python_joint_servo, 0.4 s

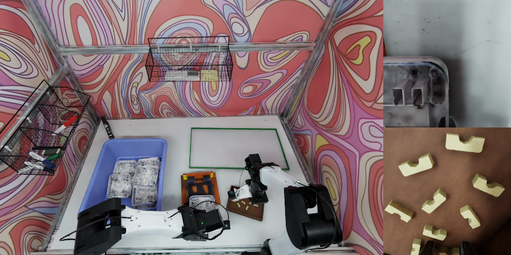R joints 5 90 46 -47 5 -90, 235 -298 18, 0 -9 -100, 100 8 -1, 23. L joints -77 108 66 -31 -17 18, 137 -65 27, 34 -19 -92, -94 -1 -35, 2. Camera -100 -44 873, 66 1 -75, -1 -100 -3
right.servo_j([0.091, 1.565, 0.797, -0.813, 0.086, -1.571])
right.gripper.move(0.023)
left.servo_j([-1.344, 1.892, 1.160, -0.548, -0.294, 0.310])
left.gripper.move(0.002)

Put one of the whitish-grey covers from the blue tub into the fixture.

right.gripper.move(0.024)
left.servo_j([-1.379, 1.794, 1.212, -0.655, -0.314, 0.226])
left.gripper.move(0.000)
